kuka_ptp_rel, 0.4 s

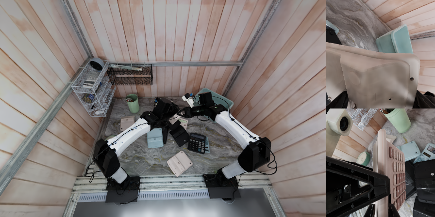R joints 21 89 80 -35 -46 10, 340 -50 277, 22 86 -47, 61 -50 -62, 15. L joints -42 92 84 -25 -3 -70, 362 -14 276, 65 -52 -55, 16 -62 77, 78. Camera -120 66 893, 63 -2 -78, -3 -100 0

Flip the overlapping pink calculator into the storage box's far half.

R: PTP_REL {A1 -0.40, A2 0.07, A3 0.36, A4 -1.39, A5 0.60, A6 -1.91}
R: GRIP(0.0)
L: PTP_REL {A1 -0.21, A2 -2.97, A3 -1.25, A4 -3.15, A5 -0.63, A6 2.41}
L: GRIP(86.8)
